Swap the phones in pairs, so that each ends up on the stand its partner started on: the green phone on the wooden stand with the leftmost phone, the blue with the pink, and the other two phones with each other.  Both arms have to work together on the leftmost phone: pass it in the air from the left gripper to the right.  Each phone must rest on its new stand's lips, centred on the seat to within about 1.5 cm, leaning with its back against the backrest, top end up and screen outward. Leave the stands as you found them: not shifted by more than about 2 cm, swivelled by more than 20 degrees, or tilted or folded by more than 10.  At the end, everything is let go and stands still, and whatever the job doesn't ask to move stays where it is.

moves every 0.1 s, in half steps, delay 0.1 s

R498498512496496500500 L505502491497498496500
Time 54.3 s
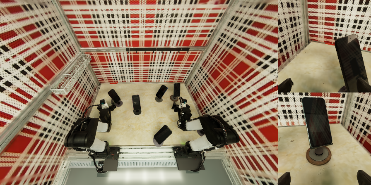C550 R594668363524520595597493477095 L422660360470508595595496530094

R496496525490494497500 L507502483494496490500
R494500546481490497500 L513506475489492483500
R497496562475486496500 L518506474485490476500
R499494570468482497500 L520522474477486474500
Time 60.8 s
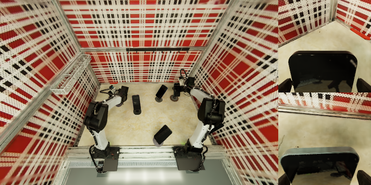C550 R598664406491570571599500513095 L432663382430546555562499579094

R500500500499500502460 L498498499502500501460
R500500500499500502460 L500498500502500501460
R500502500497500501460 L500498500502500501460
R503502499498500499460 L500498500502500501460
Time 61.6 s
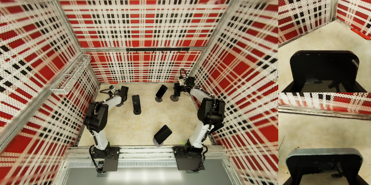C550 R598664406490570571599500513071 L432663382430546555561500579071

R499422493 L492426494498502499490
R498408483 L482404486493504496490
R480420431499500502490 L471406453480510492490
R467422383496498503490 L460418422467514489490
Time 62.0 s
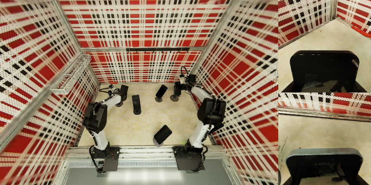C550 R598659406490572569599501513071 L431659380432550553563503578071

R430444359489496508490 L455446397455518487490
R401474357480494512490 L458476387447522485490
R375524385466494514490 L467510387440524482490
R366566398452494513490 L475532389437526478490
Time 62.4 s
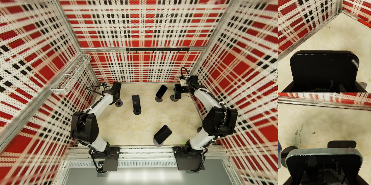C550 R587651388486575564599505516071 L424650368439563548568511572071

R369586406443498509490 L481550402437526474490
R372592408439500504490 L488560410439526470490
R378596406436502498490 L493564427444526464490
R381588404437502492490 L497566437449526460490
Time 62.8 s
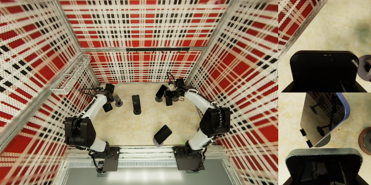C550 R563663375480589542597513520071 L419658355452582531576522561071

R389572397442502485490 L497576458456526454490
R397564387443502479490 L497590471458526451490
R408562375446502469490 L495608488463526449490
R417564366447502463490 L493616501472524447490
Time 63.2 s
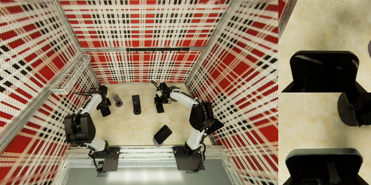C550 R541675362485598515597512522071 L415670349473595515585517551071

R447574377457502466490 L499608506484520458490
R474584396465504468490 L503596511494516468490
R505578430476506476490 L511572508501512480490
R526576455483508480490 L510556507504508488490
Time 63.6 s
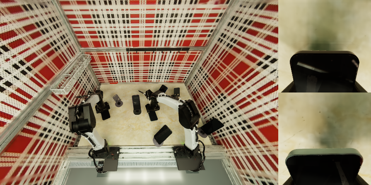C550 R526687346496600498597504525071 L412688348492600504589506544071

R533560468488506485490 L508538506504506493490
R527546474490504488490 L505528503503504495490
R526528477491502491490 L504516502
R524518476490502493490 L505508498
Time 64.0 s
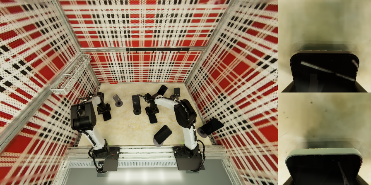C550 R527695345500600496597501523071 L413695349494600506591503542071

R526514473489502492490 L505504496
R527514471488500489490 L505504494496500495490
R527514469488500489490 L505504491496500495490
R527514469488500489490 L505504491496500495490
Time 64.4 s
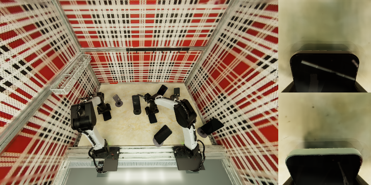C550 R527695345499600496597502523071 L413695350494600507591503542071

R527512471487500491523 L505502491496500495523
R521508477490500493523 L504500493496500495523
R514504487494500495521 L502500492496500498520
R508502493 L500500496
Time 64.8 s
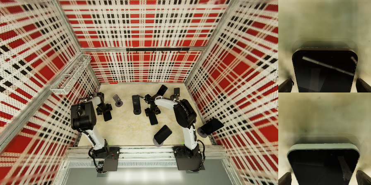C550 R529696342503600491597499523093 L414696349496600505591502542093

R504502497
hold
R499476506502502501500 L500476504502500501500
R495452509505502503500 L498450508504500500500
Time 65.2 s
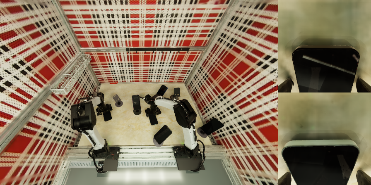C550 R530696341504599490597498523093 L414696348496600504591502542093

R515428510504506502500 L515428497
R528408515506510505500 L533412485506498501500
R573408525508524506500 L573424459505498503500
R609414533511534506500 L609444442505498503500
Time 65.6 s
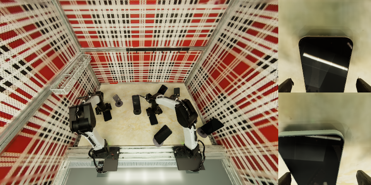C550 R534691341505599488598497519093 L416688347496600505591502542093

R633432543507544504500 L638472423
R640450544504548502500 L638488414498494504500
R635458553502546501500 L635490433503492508500
R628456558504546502500 L635488449505492512500
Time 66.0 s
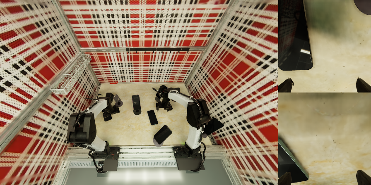C550 R557683348502599488600498493093 L438683336496600505594502535093

R612450566508540502500 L639484464508492511500
R600456568508536502500 L637482472510490512500
R573476550502526501500 L636476486513490509500
R554492531497518501500 L640474499516490508500
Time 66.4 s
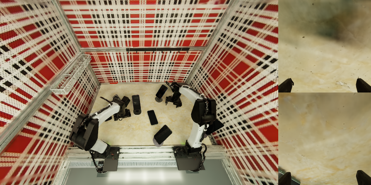C550 R577677359498600491595499469093 L464682329493600507596505529093

R524494515497508501500 L642476505516492508500
R507490508 L639476507517492507500
R495488509 L639476510517494507500
R494488511 L638478509518494505500
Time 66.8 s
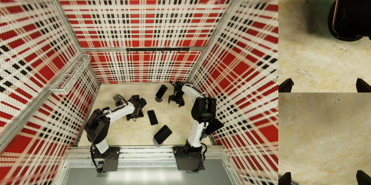C550 R583678360498599488593497463093 L490679330491599513597505525093

R493488512 L638482509518496505500
R495488513 L637488506516496504500
R494490511 L624494504514496503500
R496494507 L613500505514498503500
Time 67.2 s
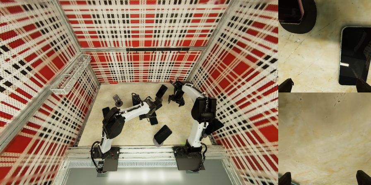C550 R583677361498599490593498463093 L519677331494598521598502521093

R496498503 L577504500512498504500
L553508498511496506500
L520504497508496506500
L504498500506494505500
